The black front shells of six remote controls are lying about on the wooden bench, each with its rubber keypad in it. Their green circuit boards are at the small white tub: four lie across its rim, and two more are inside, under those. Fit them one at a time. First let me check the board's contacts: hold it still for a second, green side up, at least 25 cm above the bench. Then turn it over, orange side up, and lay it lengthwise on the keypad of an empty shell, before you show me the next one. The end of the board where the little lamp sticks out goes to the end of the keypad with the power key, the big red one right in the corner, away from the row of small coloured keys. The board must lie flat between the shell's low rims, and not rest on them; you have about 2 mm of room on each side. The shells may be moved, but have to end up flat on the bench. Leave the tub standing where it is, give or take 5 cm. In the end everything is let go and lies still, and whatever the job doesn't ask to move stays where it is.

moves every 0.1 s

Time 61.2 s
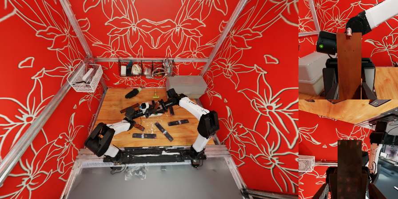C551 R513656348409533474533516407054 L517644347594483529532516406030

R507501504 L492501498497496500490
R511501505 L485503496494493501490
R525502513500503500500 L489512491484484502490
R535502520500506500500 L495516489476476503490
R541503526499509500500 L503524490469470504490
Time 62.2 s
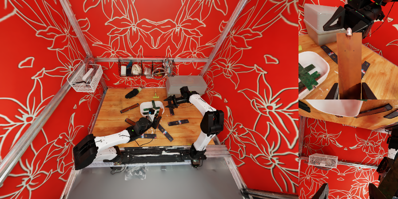C551 R538656366406533498508517402054 L525659336570524567571473436030

R536499529499515501500 L494543507461454508490
R534499527499515501500 L491547503462455509490
R525499520499512500500 L489549499462456510490
R517500514499509500500 L490547494463457510490
R508498507500505500500 L490549491463457510490
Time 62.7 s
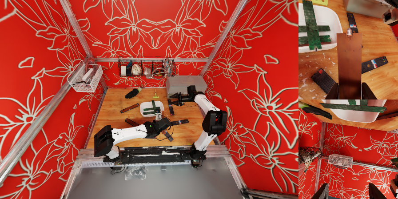C551 R550656375406532513492516402054 L533674336533564569592463491030

R504499502 L488551488462457511490
R502499500 L487555485461457512490
R503500499 L489557480459459512490
R502499498 L488560476460462511490
R502500498 L486561477462464511490
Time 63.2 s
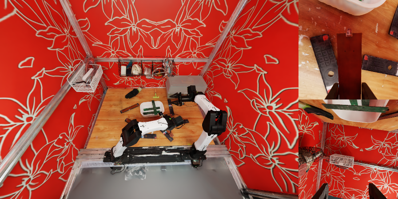C551 R550657376406532514491516402054 L540695333502591541587478545030

R502499498 L481550481472473510490
R502498499 L480537484481482508490
R502498500 L480518487489490506490
L484506492494494505490
L483504495496496506490
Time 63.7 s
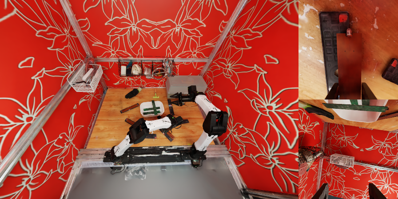C551 R550656375406532515490517402054 L539706330494597524578490561030

L483503496496496506490
L483503496497497506490
L483503497497497507490
L484503497497498506490
L487502498498498505490
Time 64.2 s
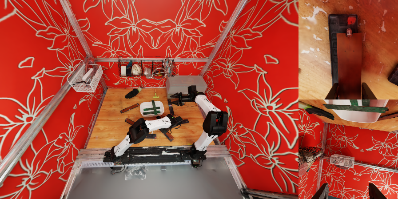C551 R551656375407532515490517402054 L536706329490597521577494563030

L492502499498499503490
L496501499
hold
hold
hold
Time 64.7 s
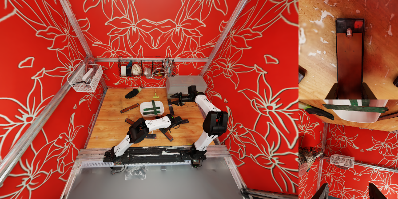C551 R551656375407532515490516402054 L535707329487597520577497564030

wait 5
L503500503
L504499505
L504501506
L503502505500501500490
L500503503500501501490
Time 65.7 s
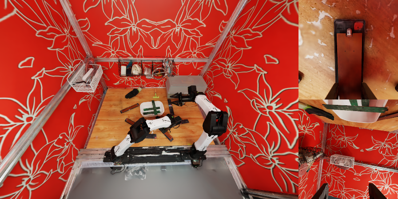C551 R551656375407532515490516402054 L534709330486597519576498565030

L499504501500502502490
L500502501
hold
L501498501
L501498501
L501498501
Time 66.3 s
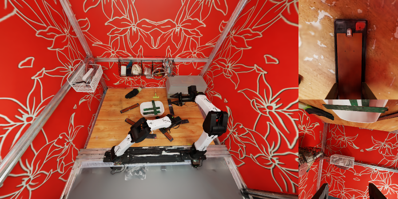C551 R551656375407532515490516402054 L534710329485597519577500564030

L501498501
L501498501
L501498501
L501498501
L501498501
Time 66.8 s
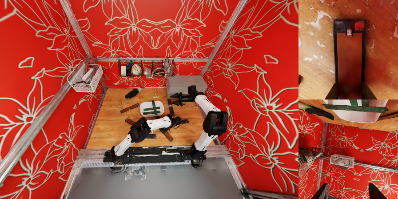C551 R551656375407532515490516402054 L534710330485597519577500564030

L501498501
hold
hold
hold
hold
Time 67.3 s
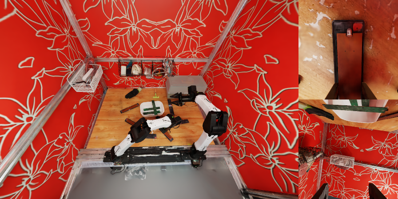C551 R551656375407532515490516402054 L534709330485597519577499563030

L500500500500500500514
L500500500500500500513
L500500500500500500510
hold
hold
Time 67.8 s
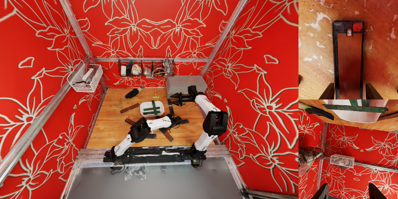C551 R551656375407532515490516402054 L534709330485597520577499563041

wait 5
L500490500500500500508
L499480500500500500508
L495461512502504500505
L490447524504507501500
L482442542507513501500
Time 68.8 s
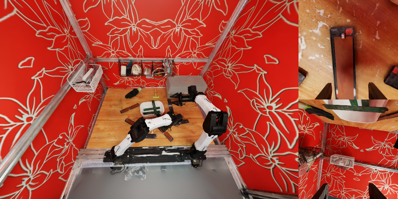C551 R551656375407532515490516402054 L535700334486597522580498560048

L475441555509516502500
L470449563511520503500
L472453567512524502500
L475460569514526502500
L480464574515528500500
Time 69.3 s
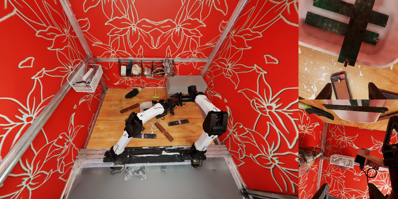C551 R551656375407532515490516402054 L524688358487593533591498541048

L484476572516527499500
L487487569516526498500
L494496549513521498500
L503498533511515497500
L510491519510510495500
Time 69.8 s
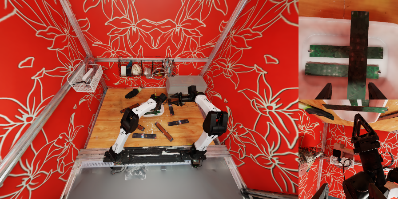C551 R551656375407532515490516402054 L516691377492590543598499520048

L512486512508506494500
L510484508507504494500
L509482507507502494500
L507482506506501494500
L506483505505501494500
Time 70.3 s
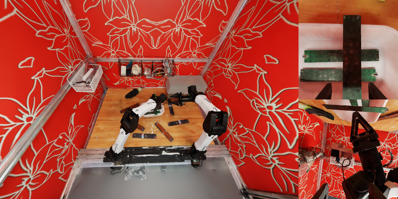C551 R551656375407532515490516402054 L517691379495589546599497516048

L505484504505501495500
L504488502503501496500
L503494501502500497500
L502500500
L501504499
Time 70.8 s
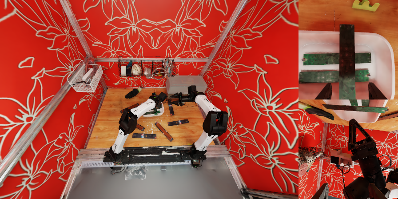C551 R551656375407532515490516402054 L519686380499587550599492515048

L501504499
L501503499
L500503499
L500503499
L500503499
L500502499
L500502499
L500502499
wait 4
L502504496499501501500
L503506493
L503514492497501502500
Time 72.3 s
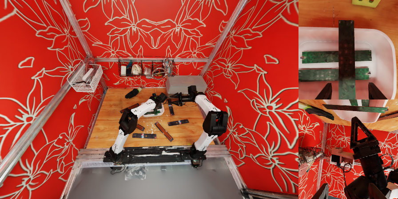C551 R551656375407532515490516402054 L519688378499588548599493514048

L502520493497500503500
L501522497497500504500
L499528498496500505500
L498528500496500505500
L497525501496500504500
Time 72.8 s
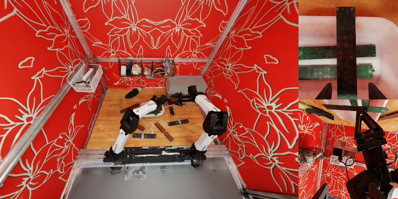C551 R551656375407532515490516402054 L520694376497589545599497514048

L498517501497500503500
L498512501
L498510502
L498510502
L499510502
L499510502
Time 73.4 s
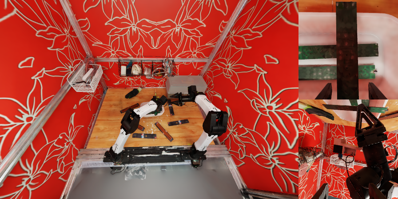C551 R551656375407532515490516402054 L519696376495590544599498514048

L499509501
L500503501
L500498501
L501497501
L501497501
L501497501
